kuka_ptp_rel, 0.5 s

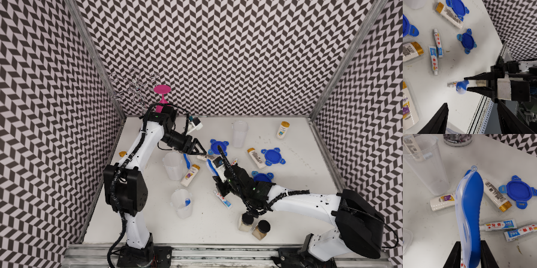R joints 55 88 50 1 14 8, 276 25 127, 62 50 -60, 64 -77 3, 20. L joints -12 106 101 -77 53 20, 330 98 229, -9 -79 -60, -54 -47 70, 60. Camera -112 75 887, 63 2 -78, 1 -100 -2

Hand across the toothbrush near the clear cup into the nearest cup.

R: PTP_REL {A1 0.05, A2 -0.04, A3 -0.13, A4 0.40, A5 0.16, A6 0.00}
R: GRIP(9.8)
L: PTP_REL {A1 -3.56, A2 -0.68, A3 -5.32, A4 5.20, A5 -0.82, A6 -4.37}
L: GRIP(36.6)
